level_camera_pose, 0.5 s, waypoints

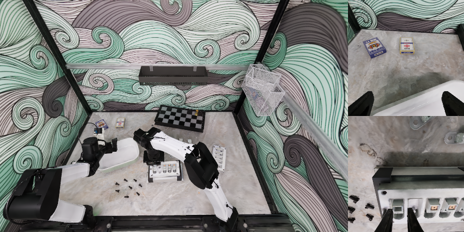R -93 767 384, -1 100 0, 100 1 6, 20. L -374 741 515, -1 43 90, 100 -5 4, 91. Camera 854, 1 72 69, 100 -1 0
R477692346499600500600501506020 L406685379499543590600495504091

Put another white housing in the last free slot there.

R486685355497600501600503507019
